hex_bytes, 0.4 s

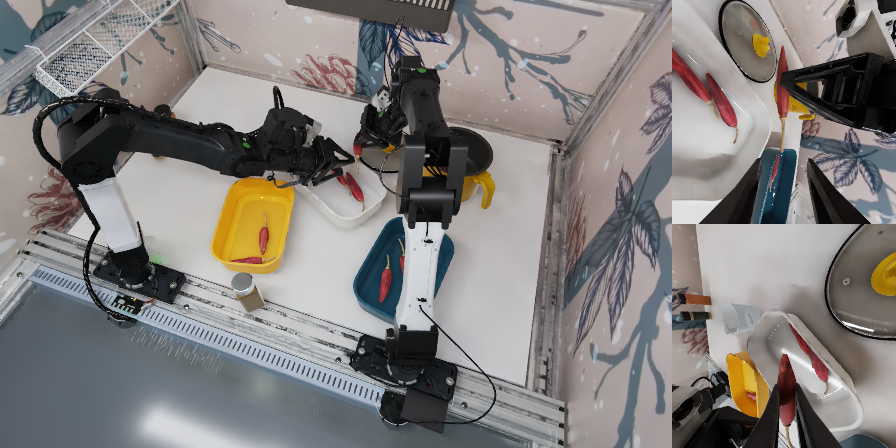R 60 691 702, -55 81 23, 82 57 -6, 17. L 17 679 619, 82 48 31, 52 -85 -4, 45. Camera 842, 0 83 56, 100 0 0

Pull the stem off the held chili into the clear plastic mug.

800800800800800800D8880C7FF804800800800856
